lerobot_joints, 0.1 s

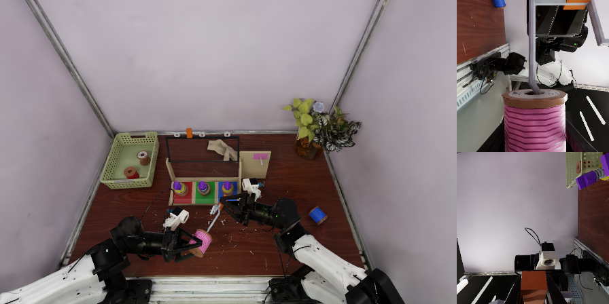R joints 32 58 19 46 -43 101, 204 -49 267, 28 96 6, -7 9 -99, 20. L joints -52 40 21 10 40 -89, 78 27 246, -5 -99 -11, 8 -11 99, 53. Camera -112 -68 900, 63 0 -77, -1 -100 -1
{"right_j1.pos": 31.6, "right_j2.pos": 57.5, "right_j3.pos": 19.4, "right_j4.pos": 45.5, "right_j5.pos": -43.5, "right_j6.pos": 100.8, "right_grip.pos": 21, "left_j1.pos": -51.9, "left_j2.pos": 39.7, "left_j3.pos": 20.9, "left_j4.pos": 10.3, "left_j5.pos": 40.1, "left_j6.pos": -89.1, "left_grip.pos": 57}

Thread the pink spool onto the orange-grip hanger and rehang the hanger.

{"right_j1.pos": 31.6, "right_j2.pos": 57.5, "right_j3.pos": 19.4, "right_j4.pos": 45.5, "right_j5.pos": -43.5, "right_j6.pos": 100.8, "right_grip.pos": 0, "left_j1.pos": -50.6, "left_j2.pos": 42.3, "left_j3.pos": 21.3, "left_j4.pos": 13.3, "left_j5.pos": 42.2, "left_j6.pos": -89.3, "left_grip.pos": 14}
